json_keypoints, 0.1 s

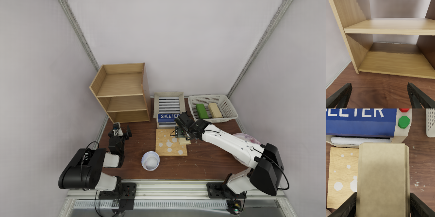R 301 -83 144, 46 4 -89, 4 -100 -2, 70. L 354 344 111, 96 22 -17, 22 -98 -3, 90. Camera -42 39 795, 64 1 -77, 0 -100 -1
{"right": {"points": [246.1, -88.0, 250.6, 299.2, -38.2, 145.2, 303.0, -128.0, 143.0]}, "left": {"points": [238.6, 317.8, 132.0, 365.8, 290.4, 109.6, 341.9, 397.9, 113.2]}}

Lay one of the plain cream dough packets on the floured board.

{"right": {"points": [229.2, -74.0, 214.9, 290.9, -34.7, 111.1, 288.4, -117.9, 111.5]}, "left": {"points": [238.6, 317.8, 132.1, 365.9, 290.4, 109.7, 341.9, 397.9, 113.3]}}
